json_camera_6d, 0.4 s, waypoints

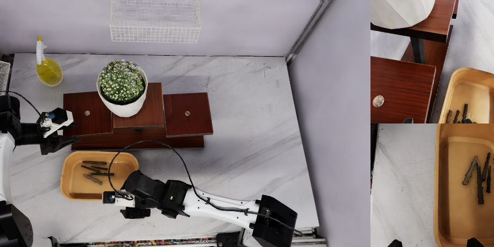R -185 232 998, -69 22 69, -2 -96 28, 54. L -319 27 946, 75 0 66, 31 88 -35, 41. Camera 1145, 10 -38 -92
{"right": {"position": [-0.185, 0.232, 0.998], "rotation": [-0.720, -0.178, -0.670, -0.023, -0.960, 0.279], "gripper": 0.054}, "left": {"position": [-0.319, 0.027, 0.946], "rotation": [0.585, -0.467, -0.663, 0.309, 0.884, -0.351], "gripper": 0.041}}

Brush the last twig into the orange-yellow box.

{"right": {"position": [-0.179, 0.231, 1.003], "rotation": [-0.733, -0.171, -0.658, -0.024, -0.961, 0.277], "gripper": 0.055}, "left": {"position": [-0.319, 0.027, 0.945], "rotation": [0.585, -0.467, -0.663, 0.309, 0.884, -0.351], "gripper": 0.042}}
